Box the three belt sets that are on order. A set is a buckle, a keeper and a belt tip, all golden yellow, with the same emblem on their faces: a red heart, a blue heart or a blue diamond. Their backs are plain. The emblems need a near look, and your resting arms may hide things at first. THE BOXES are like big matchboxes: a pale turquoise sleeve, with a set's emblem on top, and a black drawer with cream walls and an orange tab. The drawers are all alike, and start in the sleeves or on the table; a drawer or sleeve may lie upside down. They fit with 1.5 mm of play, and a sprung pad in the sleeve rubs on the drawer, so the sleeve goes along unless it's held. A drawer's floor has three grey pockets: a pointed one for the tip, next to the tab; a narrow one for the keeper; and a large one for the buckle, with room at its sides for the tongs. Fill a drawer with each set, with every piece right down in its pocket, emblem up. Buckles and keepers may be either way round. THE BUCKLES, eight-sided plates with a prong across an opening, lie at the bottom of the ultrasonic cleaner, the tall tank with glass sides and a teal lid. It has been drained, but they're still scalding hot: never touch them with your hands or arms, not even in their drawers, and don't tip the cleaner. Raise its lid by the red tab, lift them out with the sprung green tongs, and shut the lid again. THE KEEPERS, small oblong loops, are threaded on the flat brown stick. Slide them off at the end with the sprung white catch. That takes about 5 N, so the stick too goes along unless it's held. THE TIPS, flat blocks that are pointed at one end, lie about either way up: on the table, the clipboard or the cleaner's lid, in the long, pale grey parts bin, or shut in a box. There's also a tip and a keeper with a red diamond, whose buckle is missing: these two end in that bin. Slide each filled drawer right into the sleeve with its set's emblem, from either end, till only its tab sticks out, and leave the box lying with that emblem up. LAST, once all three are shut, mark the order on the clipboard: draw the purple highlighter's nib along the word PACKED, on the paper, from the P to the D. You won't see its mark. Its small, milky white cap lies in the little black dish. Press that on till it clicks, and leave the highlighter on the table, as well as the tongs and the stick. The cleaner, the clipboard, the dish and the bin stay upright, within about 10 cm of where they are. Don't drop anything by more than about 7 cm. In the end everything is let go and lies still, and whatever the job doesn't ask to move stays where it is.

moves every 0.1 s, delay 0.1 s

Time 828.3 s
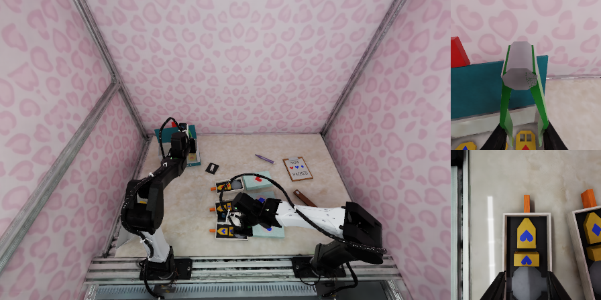C551 R511706310451587501503501600041 L455677413501537593600501498036

L497505500
L497507500
L497509500
L497510500
L497509500
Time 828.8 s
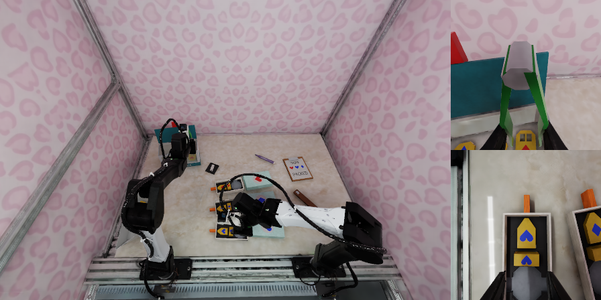C551 R511706310451587501503501600041 L455679413501537593600502498036

L497508500
L497506500
L497504500
L497503500
L497503499
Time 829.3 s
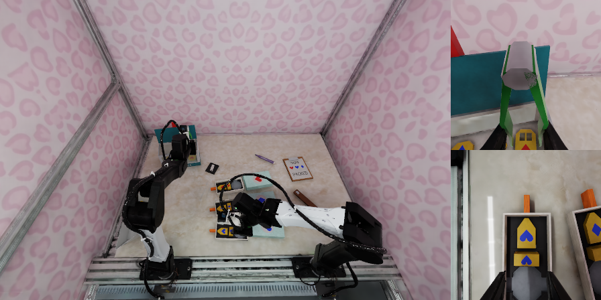C551 R511706310451587501503501600041 L455680413501537593600502498036

L497503499
L497503499
L497502500
L498501500
hold
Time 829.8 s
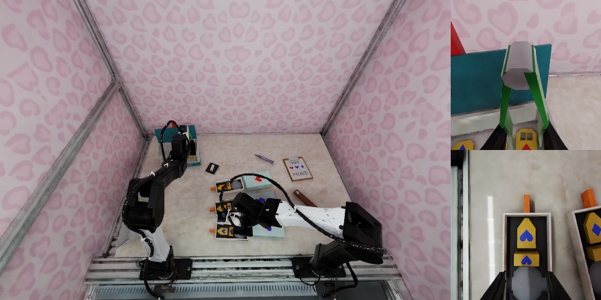C551 R511706310451587501503501600041 L454681413501537593600502499036

hold
hold
hold
hold
hold
R509499512500502500500 L499501500499499500488
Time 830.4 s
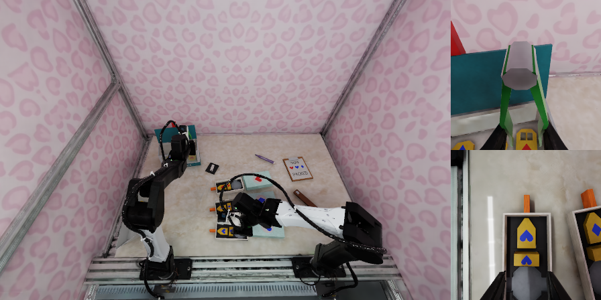C551 R511706310451587501503501600041 L455681413501537593600501498036

R518497523501503501500 L499501500499499500488
R526496532501504501500 L499501500499499500492
R522496521 L499501500499499500492
R523495516500499502500 L500501500499499500492
R525495517499499502500
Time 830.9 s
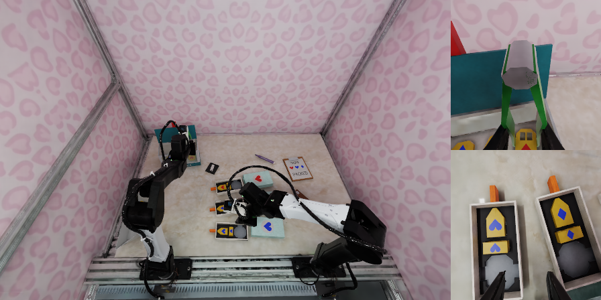C551 R517705321451587507511499599041 L454681413501537593600501498032

R528496520
R531495526499501502500
R529494524
R527492523499499503500
R525489524500499503500 L500497500
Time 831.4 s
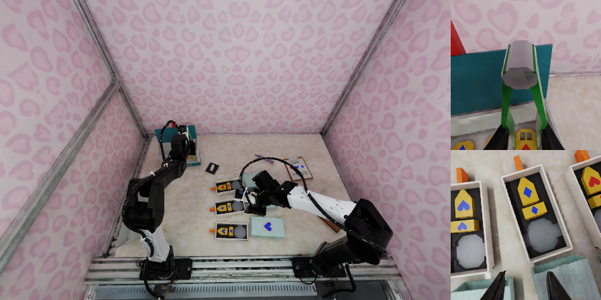C551 R528705333450586509517500599041 L454681413501537593600501498032

R523487527500499504500 L500493500
R522487528500499504500 L500489500
R523491528499499503500 L497482499500499500490
R523494526498498502500 L494474498501497500490
R522495524498498502500 L491468497502495499490
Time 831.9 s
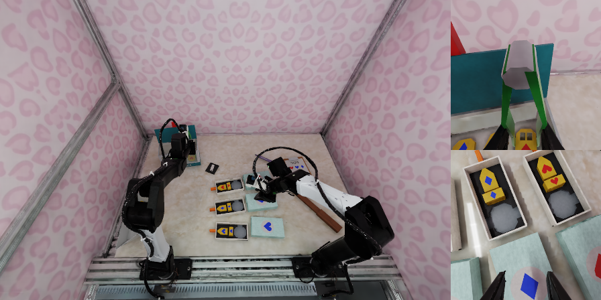C551 R540701347448585514523498597041 L454681413501540591600501499032

R523494525498499503500 L487459496504494499490
R523493525498499504500 L485451496505493499490
R523494525498499504500 L484444496507493499490
R513495514498498503500 L486434496508494499490
R503497502497496503500 L490429496508496499490
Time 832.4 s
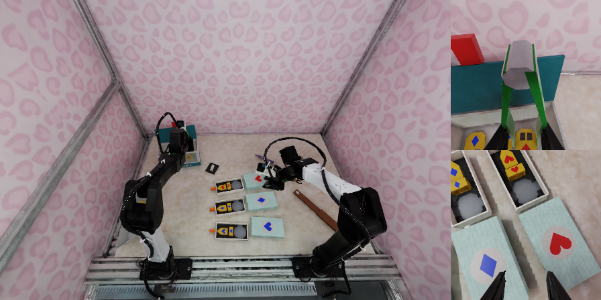C551 R551699361448584517528498596041 L451675412495544590600502505032

R497499494497496502500 L493431495507497500490
R495499493497496502500 L495430494506499500490
R495499494497497502500 L496433491505499500490
R496499495497498502500 L496436491505500499490
R496499496498498502500 L510448483504507499490
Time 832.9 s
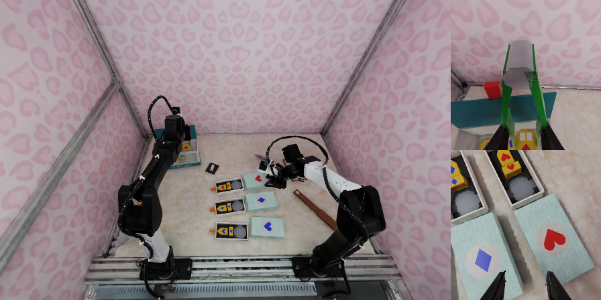C551 R552699362447583515526499596041 L450656414493541591600502507032

R497500497 L523459477504514500490
R498500498 L524469477504515500490
L531474476505519500490
L538480474505523500490
L545486470505527500490
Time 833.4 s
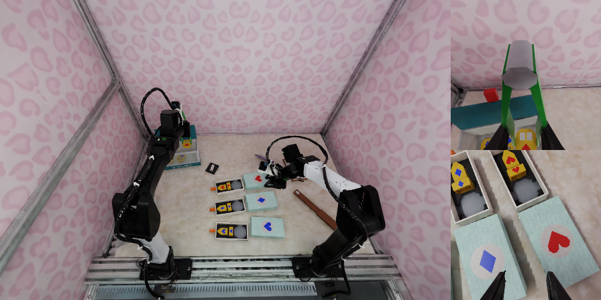C551 R551698361445583513525501597041 L455648408506542591600501494032

L549486469505530500490
L550483468506531500490
L550479468507531499490
L550480466506532499490
L550481465506532499490
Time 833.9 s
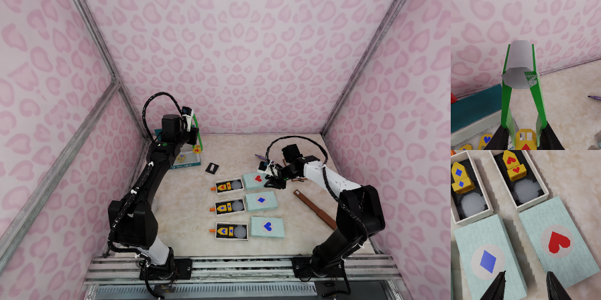C551 R551698361445583513525501597041 L470648400532542585594499465032

L550483464506532499490
L550484463506532499490
L549485462506532499490
L548485461506532499490
L547487461506532499490
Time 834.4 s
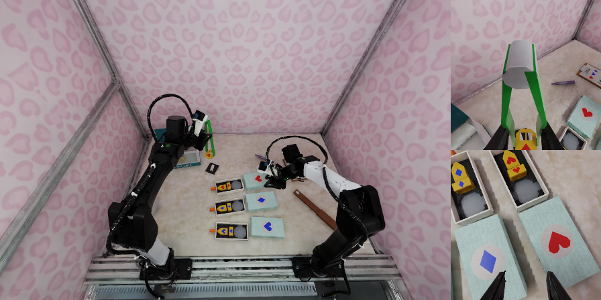C551 R551698361445583513525501597041 L486648392558542570577498436032

L547488461506532498490
L545496464506531498490
L543504467506530498490
L534506474505524498490
L528519478503521498490
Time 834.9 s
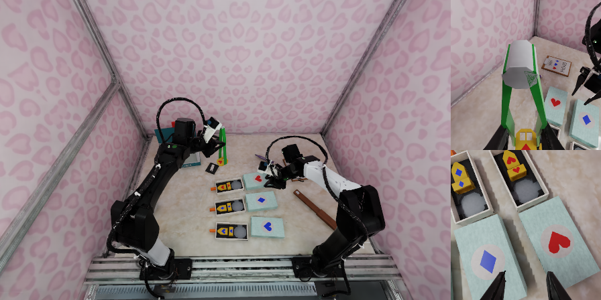C551 R551698361445583513525501597041 L501649381578540548553499415032

L524529480503518498490
L524535482503518497490
L524536484504517497490
L523532486506516496490
L521527486507515496490
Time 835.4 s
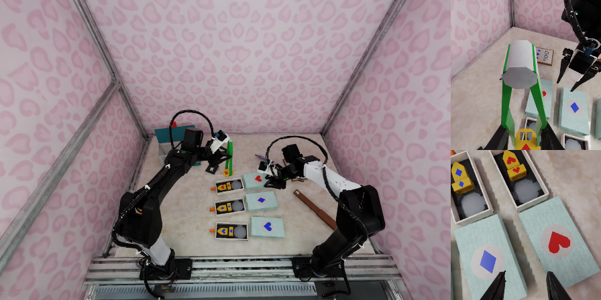C551 R551698361445583513525501597041 L508665376584542533538496408032

L518515488507513495490
L516511489507512495490
L514508490507511495490
L514510489506511495490
L513510489505510496490
